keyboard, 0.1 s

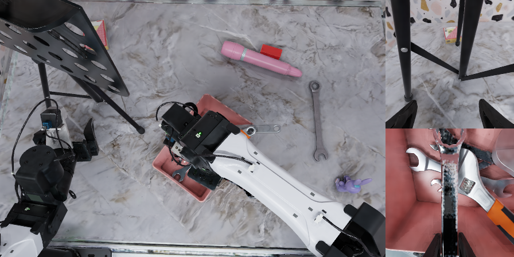R 43 669 76, 9 99 -10, 51 3 86, 20. L -293 654 185, -6 45 89, 100 6 4, 80. Camera 755, -1 97 26, 100 1 0

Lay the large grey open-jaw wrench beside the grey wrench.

R> d10 r25 s5 i2 j3 x20 L> d17 r10 s16 k3 e4 x11
